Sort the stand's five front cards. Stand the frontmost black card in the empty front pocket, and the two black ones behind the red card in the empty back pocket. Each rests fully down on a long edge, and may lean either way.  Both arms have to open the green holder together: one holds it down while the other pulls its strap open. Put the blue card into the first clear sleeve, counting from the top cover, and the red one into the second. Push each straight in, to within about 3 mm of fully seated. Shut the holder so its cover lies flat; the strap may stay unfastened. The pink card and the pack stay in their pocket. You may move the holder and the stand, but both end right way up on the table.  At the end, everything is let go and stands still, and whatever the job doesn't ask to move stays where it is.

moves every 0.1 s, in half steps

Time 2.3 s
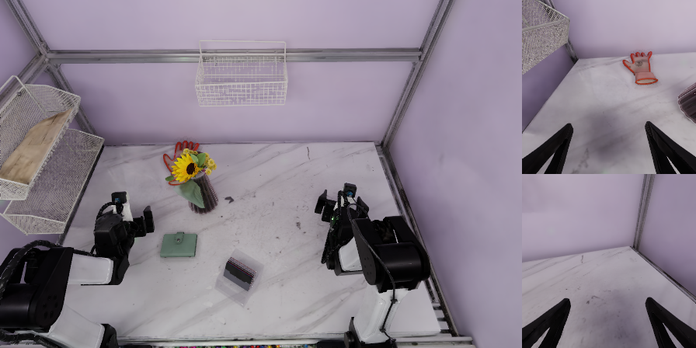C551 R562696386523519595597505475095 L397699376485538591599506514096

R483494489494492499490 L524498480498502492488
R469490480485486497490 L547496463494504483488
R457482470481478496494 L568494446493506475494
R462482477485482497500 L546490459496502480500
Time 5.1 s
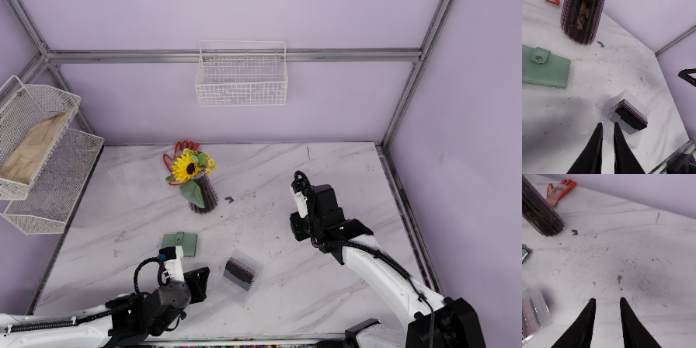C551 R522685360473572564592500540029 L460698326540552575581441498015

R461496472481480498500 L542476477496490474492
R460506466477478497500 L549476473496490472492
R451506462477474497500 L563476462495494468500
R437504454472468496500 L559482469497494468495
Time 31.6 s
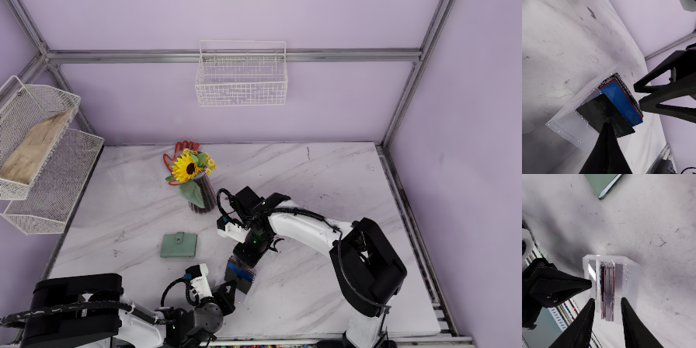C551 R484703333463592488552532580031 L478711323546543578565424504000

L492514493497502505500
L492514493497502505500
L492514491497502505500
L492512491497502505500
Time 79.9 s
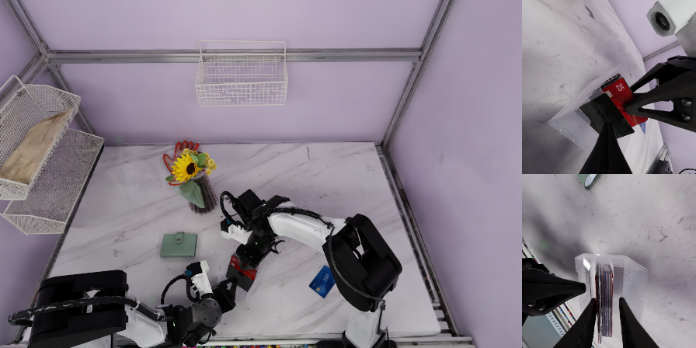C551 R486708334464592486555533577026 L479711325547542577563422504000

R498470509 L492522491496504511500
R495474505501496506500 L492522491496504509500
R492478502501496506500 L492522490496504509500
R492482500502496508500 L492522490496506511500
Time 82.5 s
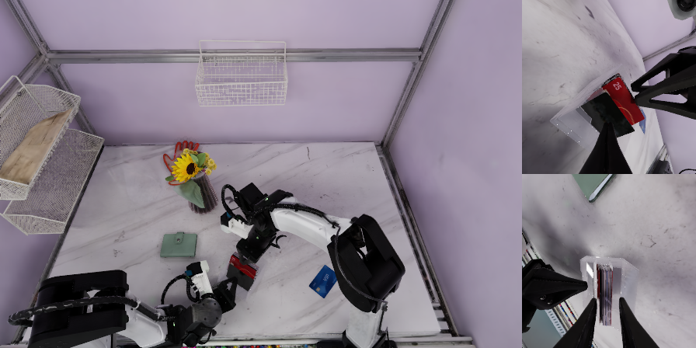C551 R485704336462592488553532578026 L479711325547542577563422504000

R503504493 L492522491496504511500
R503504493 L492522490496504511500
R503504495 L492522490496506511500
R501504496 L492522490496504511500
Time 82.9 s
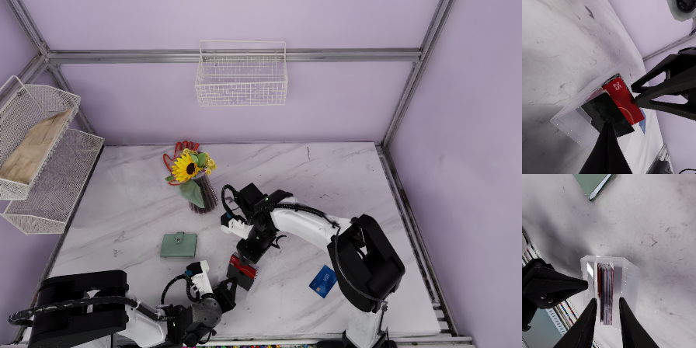C551 R486704336462592488553533578026 L479711325547542577563422504000

R502502498 L492522490496504511500
L492522490496504511500
L492522491496504511500
L492522491496504511500
L492522490496504511500
R502500500 L492510490496506511500
R502498500500502498500 L492500491496504511500
R502496500 L495494495492504512500
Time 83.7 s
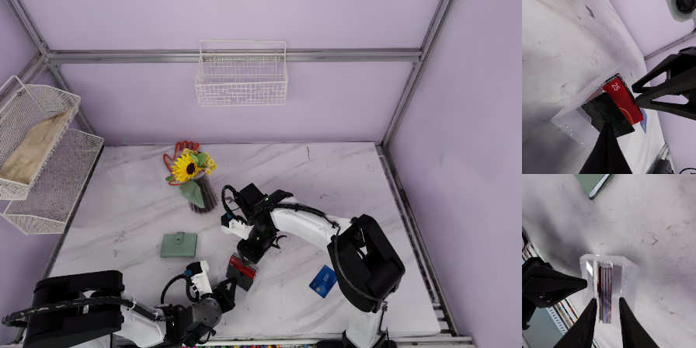C551 R486704335463592487553533578026 L478711324547544576565424504000

R502492502 L500490500488504511500
R501490504502504500505 L508490509483502508500
R501488506502504500505 L511492512480502504500
R499486506 L513498512485500499500
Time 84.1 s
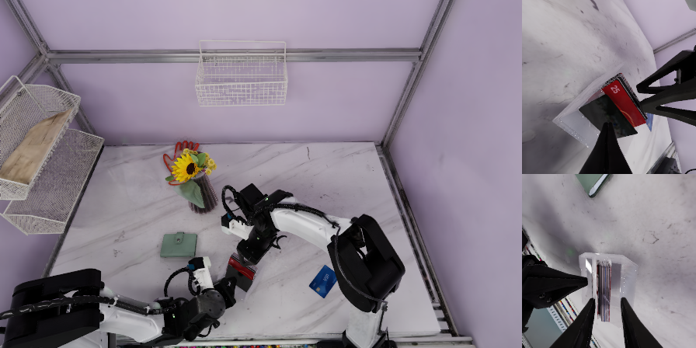C551 R486704335463592486553533578031 L478711325545554571570429508000

R500486508 L512502508491500496500
R498486509 L511500502497500495500
R496484509504504501500 L509504502499498494500
R496484509505504503500 L509510502
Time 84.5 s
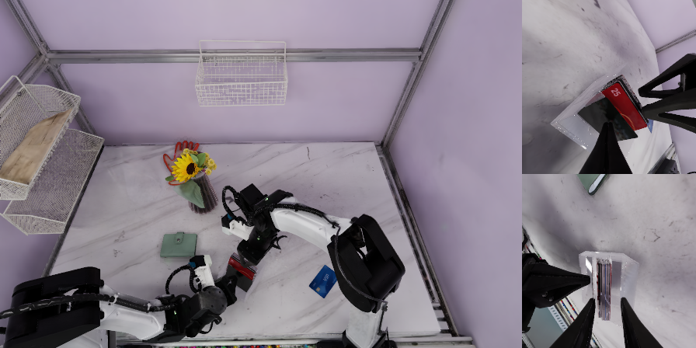C551 R487704334464592486554533578031 L478711326545554571570429510000

R496484511505504503500 L506510501
R496486511505504503500 L506512499
R496486509505502503500 L503514497
R496488509 L501514496
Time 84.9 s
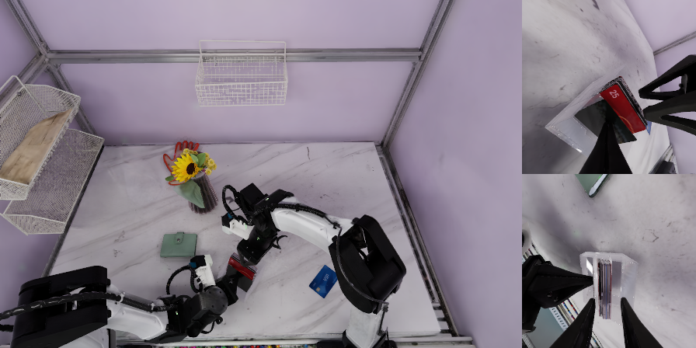C551 R486703335463592487554533577031 L479711327545552572568428510000

R497492507 L501514496
R499496504 L499514494494502501500
L499514494494502501500
L499514494494502501500
L499514494494502501500
L499514494494502501500
L499514494494502501500
L499514494494502501500
L499514494494502501500
L499514494494502501500
L499514494494502501500
L499514494494502501500
R497512497500502498500 L499514494494502501500
R493520495 L499514494494502501500
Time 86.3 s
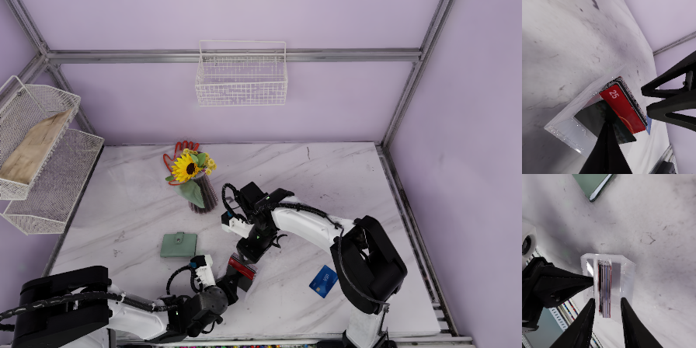C551 R486702336463592488555532577031 L479711327545552572568428510000

R493522495500504500500 L499514494494502501500
R494528493 L499514494494502501500
R495534487 L499514494494502501500
R497534484 L499514494494502501500
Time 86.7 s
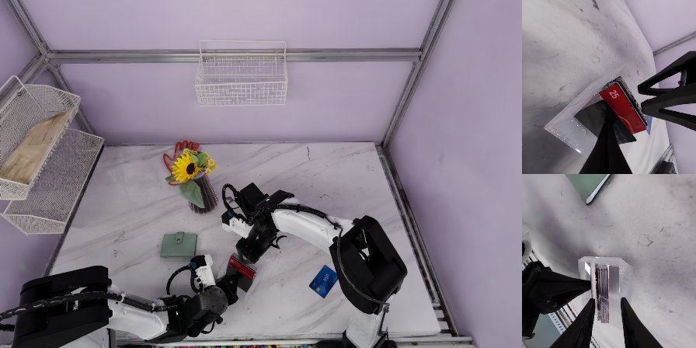C551 R485704336462592490556532576031 L479711327545552572568428510000

R494534483 L499514494494502501500
R494536483 L499514494494502501500
R496538482 L499514494494502501500
R497534484 L499514494494502501500
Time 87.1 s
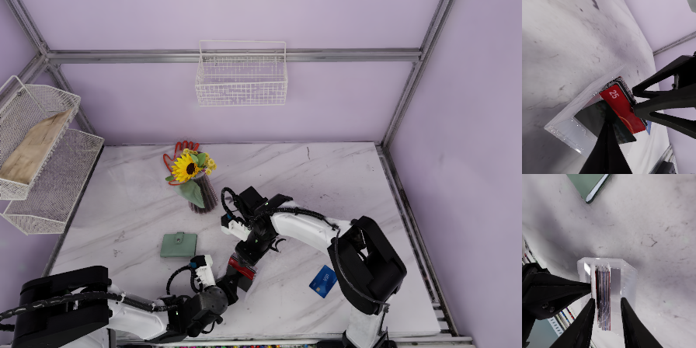C551 R485705335461592490556532576031 L479711327545552572568428510000

R499530486 L499514494494502501500
R499526488 L499514494494502501500
R501526485495498495500 L499514494494502501500
R503526485495498495500 L499514494494502501500
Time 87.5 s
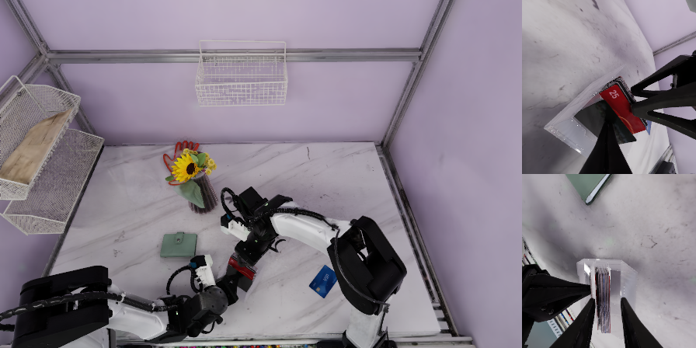C551 R484706336461591491556532576031 L479711327545552572568428510000

R503526485495498495500 L499514494494502501500
R503526487495498495500 L499514494494502501500
R502520491 L499514494494502501500
R501512496 L499514494494502501500
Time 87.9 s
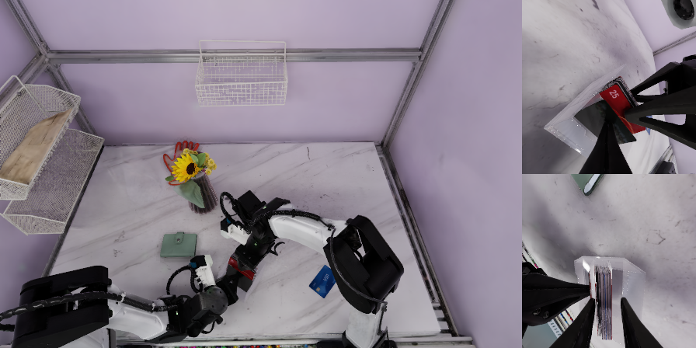C551 R484708334462592489556532576031 L479711327545552572568428510000

R500506500 L499514494494502501500
R502502500 L499514494494502501500
L499514494494502501500
L499514494494502501500
R502504502 L499514494494502501500
R505506505 L499514494494502501500
R508506507 L499514494494502501500
R508508510 L499514494494502501500
R508508510 L499514494494502501500
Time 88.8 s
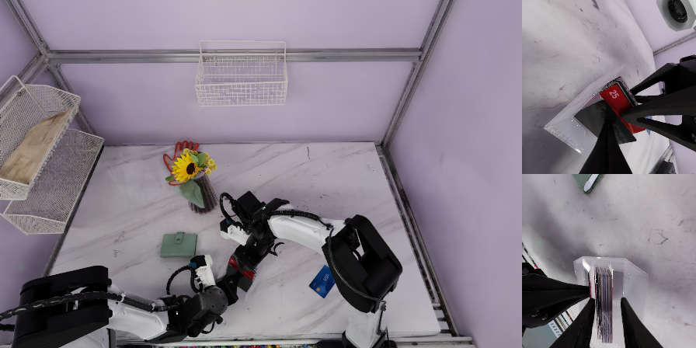C551 R484709334462592488556533576031 L479711327545552572568428510000

R511508512 L499514494494502501500
R511508514 L499514494494502501500
R513506514 L499514494494502501500
R511504514 L499514494494502501500
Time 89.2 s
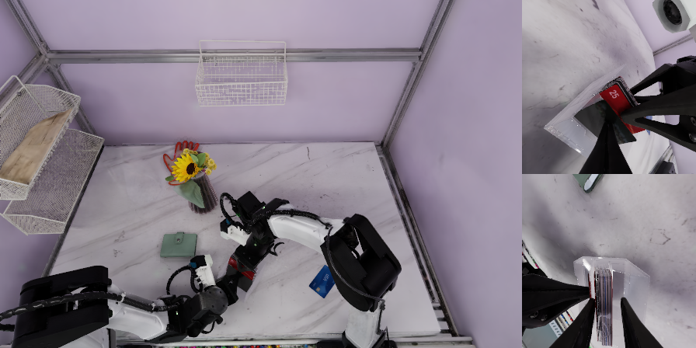C551 R484709333462591487556534576031 L479711327545552572568428510000

R511504512 L499514494494502501500
R511504512 L499514494494502501500
R511504512 L499514494494502501500
R511504512 L499514494494502501500
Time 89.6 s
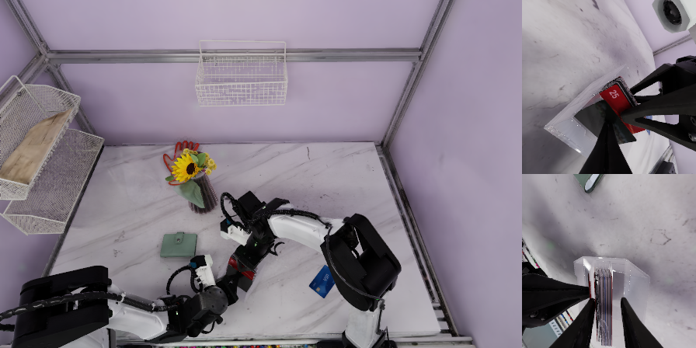C551 R484709334461591486555535576031 L479711327545552572568428510000

R511504512 L499514494494502501500
R510504510 L499514494494502501500
R510504510505502497500 L499514494494502501500
R508504510505502497500 L499514494
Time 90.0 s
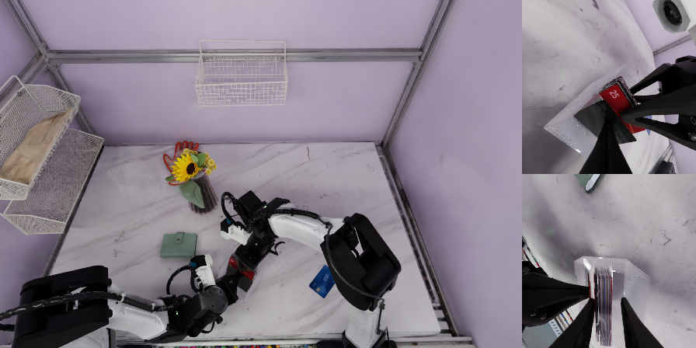C551 R484710334461591486554535576032 L479711327545552572568427510000

R508504510503502497500 L499514494
R508502510505502495500 L499514494
R508502509505502495500 L499514494
R508502509505502495500 L498514492
R508502509503502495500 L498514492
R508502509503502495500 L498514492
R508502509503502495500 L498514492
R508502509503502495500 L498514492
R508502509 L498514492
R508502509 L498514492
R508502509503502495500 L498514492
R508502509503502497500 L498514492
R505502505 L498514492
R502500502 L498514492
R505494505503502495500 L498514492
R508488507 L498514492
R508482509 L498514492
R511478512503502497500 L498514492
R509472514 L498514492
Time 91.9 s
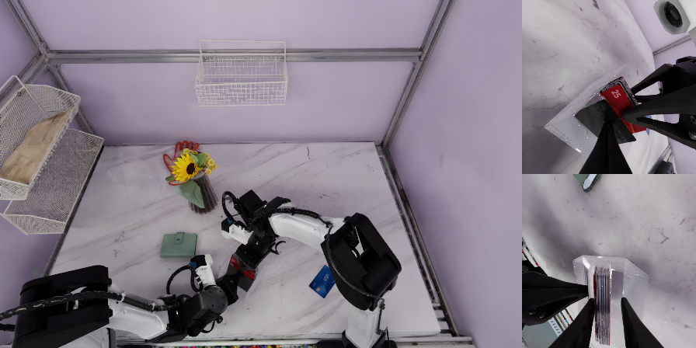C551 R485709334462591486555535576032 L479711327546552572568427510000

R507468515 L498514492
R505462513 L496516493495502503500
R501458514 L496516493495502503500
R497462513 L494516493495502505500
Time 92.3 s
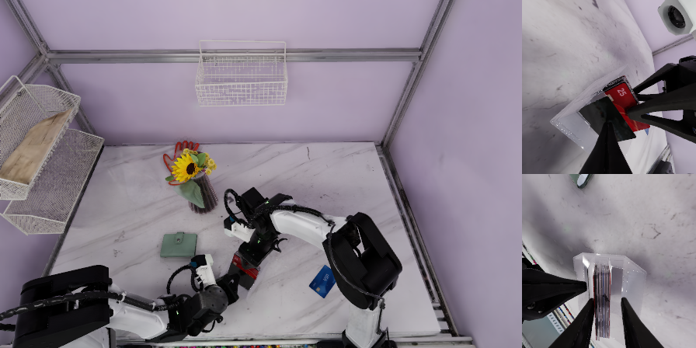C551 R487708335464592486556534576032 L480711327546552572567427510000

R492464512505500505500 L494516493495502505500
R490468510505500505500 L494516491497502505500
R490468510506500507500 L494516491497502505500
R487468507506500507492 L494516491497502505500
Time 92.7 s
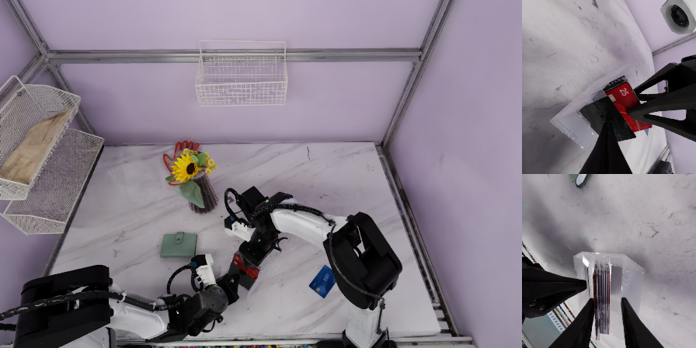C551 R488708335465593485557533575030 L480711327546552572567426510000

R484466503506500507491 L492516493495502505500
R482468502506500507487 L492516491495502505500
R480468500506500507491 L492516491495502507500
R477468497506500507488 L492518491495502507500
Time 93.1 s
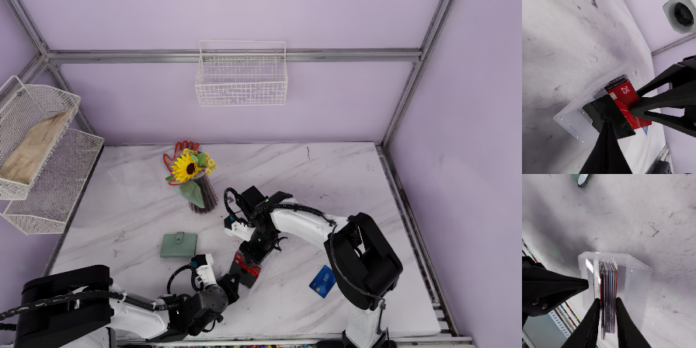C551 R488707335465593485557533575018 L480711327547551572566426510000

R476468495506500507491 L492518490495502507500
R474468493506500507483 L492518490495502507500
R472466492506500509484 L492518491495502507500
R472466492506500509484 L490518492495502507500
